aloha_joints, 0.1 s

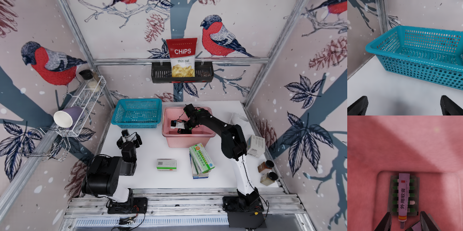R joints 30 132 112 -53 -29 -57, 401 21 79, -4 56 -83, 100 2 -3, 33. L joints -2 88 14 62 -20 -6, 364 343 119, 93 30 -20, 31 -95 2, 87. Camera -122 61 886, 65 0 -76, -1 -100 0
[-0.027, 1.529, 0.237, 1.091, -0.343, -0.103, 1.00, 0.525, 2.310, 1.957, -0.920, -0.511, -0.990, 0.38]

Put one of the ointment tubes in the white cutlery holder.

[-0.027, 1.529, 0.237, 1.091, -0.343, -0.103, 1.00, 0.527, 2.307, 1.951, -0.928, -0.511, -0.987, 0.37]
